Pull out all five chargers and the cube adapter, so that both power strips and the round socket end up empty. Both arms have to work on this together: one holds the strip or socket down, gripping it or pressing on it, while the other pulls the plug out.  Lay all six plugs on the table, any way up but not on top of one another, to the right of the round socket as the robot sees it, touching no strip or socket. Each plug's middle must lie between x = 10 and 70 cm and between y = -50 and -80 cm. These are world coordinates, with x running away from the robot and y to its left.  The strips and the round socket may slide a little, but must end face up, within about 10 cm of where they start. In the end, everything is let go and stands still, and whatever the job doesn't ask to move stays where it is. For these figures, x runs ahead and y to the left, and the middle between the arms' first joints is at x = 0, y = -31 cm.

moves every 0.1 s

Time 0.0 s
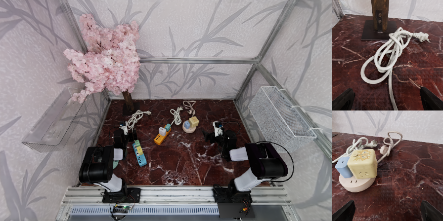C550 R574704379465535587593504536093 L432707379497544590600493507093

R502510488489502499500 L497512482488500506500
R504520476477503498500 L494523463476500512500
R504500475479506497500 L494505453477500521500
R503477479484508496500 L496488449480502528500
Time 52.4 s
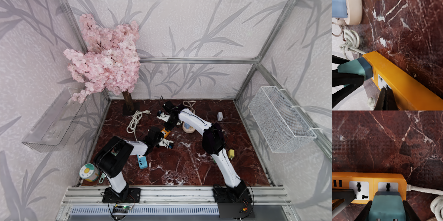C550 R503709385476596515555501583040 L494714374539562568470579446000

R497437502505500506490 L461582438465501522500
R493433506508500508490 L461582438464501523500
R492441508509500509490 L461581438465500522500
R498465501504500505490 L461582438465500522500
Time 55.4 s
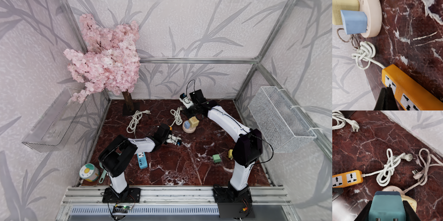C550 R534676397468577556579489560040 L509706377538560571470580448000

R580494537523524509490 L579475521507499497500
R581495536524524509490 L580481519507499496500
R581498534525524508490 L570492516505500497500
R582500533525524508490 L561499515505500497500
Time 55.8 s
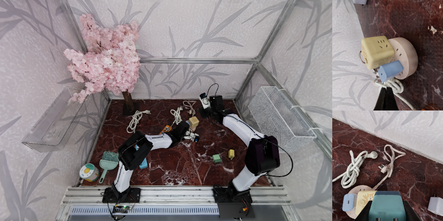C550 R562678403480564574592487536040 L537701382544553573472585455000

R584502532525524508490 L538505511502499498500
R584501531526524507490 L521509508
R584503529526523507490 L507505506
R583506527526523507490 L503499506
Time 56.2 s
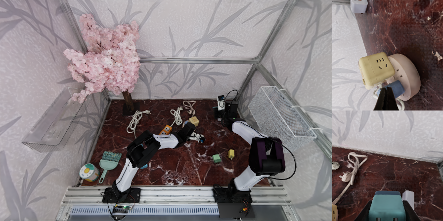C550 R587681409495550586599489512040 L544705383544553572472585455000

R582518525523522506490 L503494506
R582533522520522506490 L503493506
R575550517514520505490 L503494506
R569559512511519504490 L503494506
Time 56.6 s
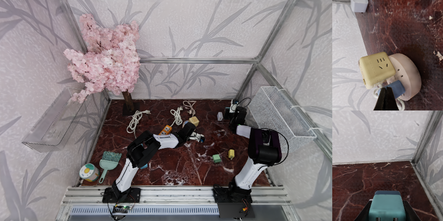C550 R616693415515536592599496485040 L544705383544552573472585455000

R554561508508515503490 L503495505
R541561504505512503490 L502498503
R526549501503508502490
R517539500502506501490
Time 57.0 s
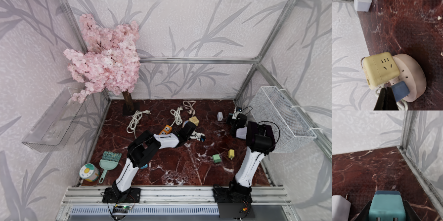C550 R628712416523537590597500475040 L545704384543551574474586456000

R511526501503504499490
R509520501503504499490
R507515500502503499490
R507512500502503499490
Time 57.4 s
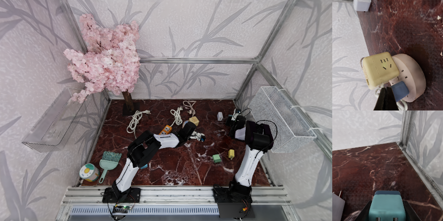C550 R628715416523537590597501475040 L545704384543551574474586456000

R507510500502503499490
R507511500502503499490
R506512499501503499490
R507512499501503499490
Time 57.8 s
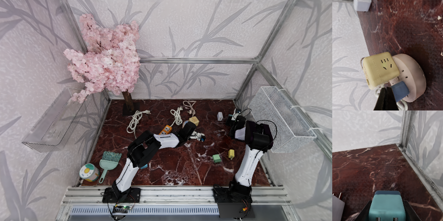C550 R629715416524535591597500474040 L545704384543551574474586456000

R506511498500503499519
R505505499500503500519
R503504498499502500517
R501503499
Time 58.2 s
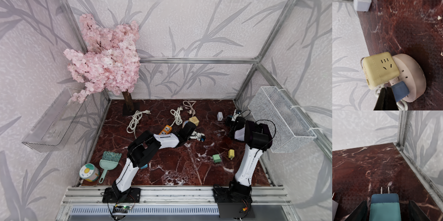C550 R630717416526534590596500472058 L545704384543551574474586456000

R500503499
R500503499
R500503499
R500503499
R499503499
R499503499
R499503499
R499502499
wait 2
R496505490493500501500
R494509480487499503500
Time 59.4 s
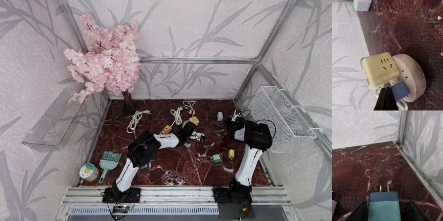C550 R630719415526537589596500472058 L545704384543551574474586456000

R486503471481498503500
R479489467479496502500
R467475471479492500500
R457472474478489499500
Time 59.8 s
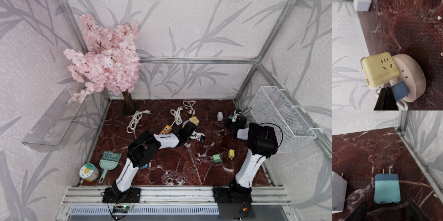C550 R625715408523553582597498474058 L545704384543551574474586456000

R445479473475486499500
R441483473473485499500
R442483472472485499508
R443482470471485498508
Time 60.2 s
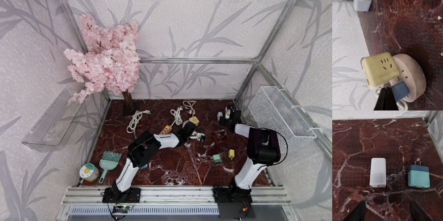C550 R607708404511570571599494490063 L545704384543551574474586456000

R444482467471485498508
R443483465470484498500
R443483462469484498500
R442482461469484498500
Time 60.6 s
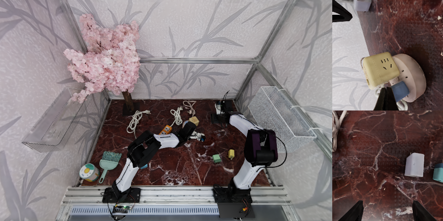C550 R588699400501584555599493509069 L545704384543551574474586456000

R442487461468484498500
R443495460465483497500
R446500462466484497500
R448498465468485497500
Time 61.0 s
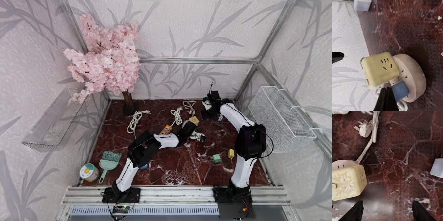C550 R568693398496594534596494526069 L545704384543551574474586456000

R451495476476486499500
R453494486482487500500
R465497490487490500500
R475500492491493500500
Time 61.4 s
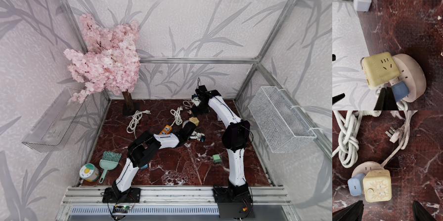C550 R554690401493597524593497538069 L545704384543551574474586456000

R488502487492496500500
R495502485493497500500
R497501485494497500500
R497500487495497500500
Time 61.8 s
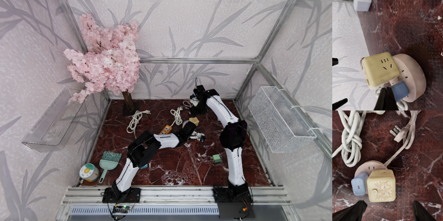C550 R552690400494597521592498539069 L545704384543551574474586456000

R497500488495497501500
R496500489495498501500
R496499491496498501500
R497500494498498500500
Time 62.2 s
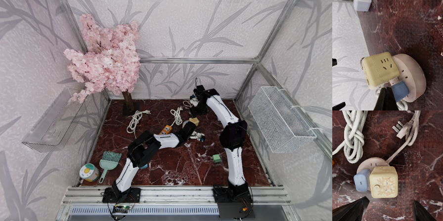C550 R552690398493598519592499539069 L545704384543551574474586456000

R498502496
R499502498
R501502498
R501502499
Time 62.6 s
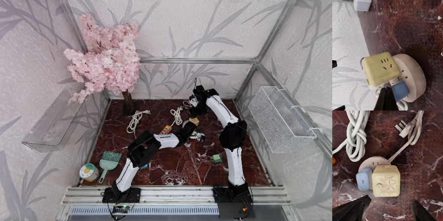C550 R551690397493598518591500541069 L545704384543551574474586456000

R501502499
hold
hold
hold
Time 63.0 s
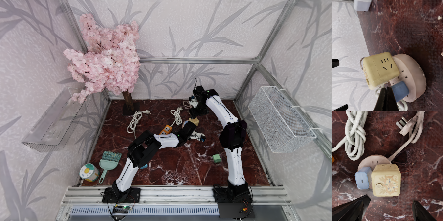C550 R551691397493598516591500541069 L545704384543551574474586456000

R500498502
R500498502
R500498502
R500498502
R500498502
R500498501
R500498501
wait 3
R497504507503500501500 L503505504501500499500
R494509514506499502500 L505511509502499498500
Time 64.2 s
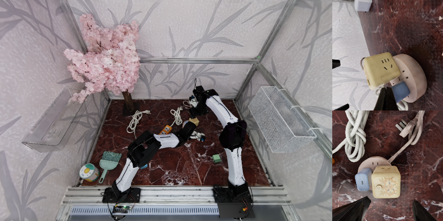C550 R551692398492598518591500541069 L545704385544550574474586457000

R494519512505499502500 L505520510
R494523507503498501500 L503529508500499501500
R496521503501498501500 L497535503498499504500
R496516502501499501500 L494536500496499505500
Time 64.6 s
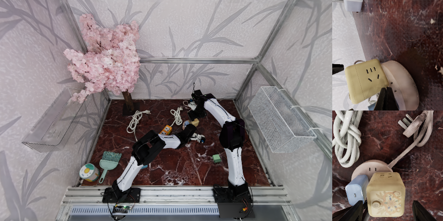C550 R550701398493598517591500541069 L546713386543552574473586456000

R497512501501499501500 L485547492492500510500
R498512498499499500500 L478559484487500515500
R498506498 L466579473481501522500
R498502499 L455600463476501528500
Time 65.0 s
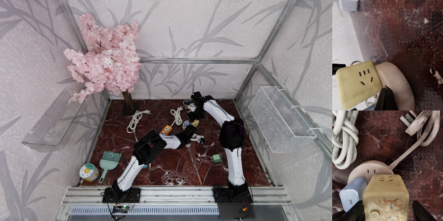C550 R550704398493598517591500542069 L546714386543552574473586456000

R498501499 L449608457473502531500
R499502499 L442619451469502534500
R499502498 L442618451469502534500
R499502498 L442617451470502534500
R499501498 L442617451470502534500
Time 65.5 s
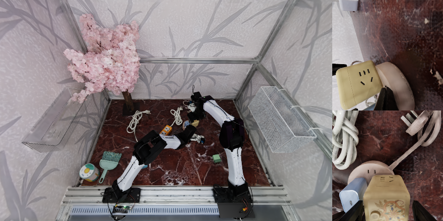C550 R550704398493598517591500542069 L547714386543552574473586456000

L442617451470502534500
R499500499500500500460 L442617451470502534500
R500500500500500500460 L442617451470502534500
R500499500500500501460 L442617451470502534500
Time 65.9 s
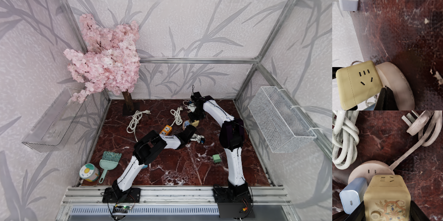C550 R550704398493598517591500542057 L547714386543552574473586456000

R500500499500500501460 L442617451470502534500
R500500499500500501460 L442617451470502534500
R501494495498500500490 L442617451470502534500
R503488491496500499490 L442617451470502534500
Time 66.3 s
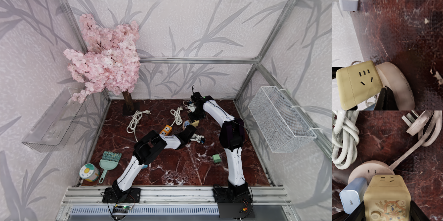C550 R550704398493598517591500542057 L547714386543552574473586456000

R503479491497500499490 L442617451470502534500
R502470492 L442617451470502534500
R502463492499500500490 L442618451469502534500
R502455492 L442617451469502534500
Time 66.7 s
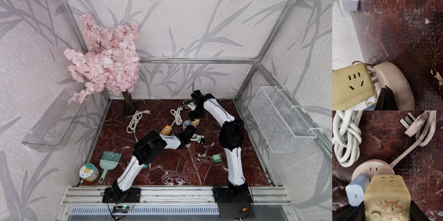C550 R550699398493598516591499542057 L547714386543551574474586456000

R501456493501500501490 L442617451469502534500
R500459497502500502490 L442617451469502534500
R499465503504500502490 L442617451469502534500
R498471507505500502490 L442617451469502535500
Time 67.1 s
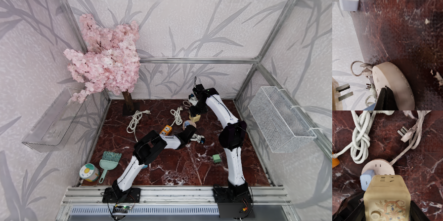C550 R550686399490597521591500542057 L547714386543551574474586456000

R499485505503500501490 L442617451469502535500
R500498502 L442617451469502534500
R501505500 L441617451469502534500
R501505501 L441617450469502534500
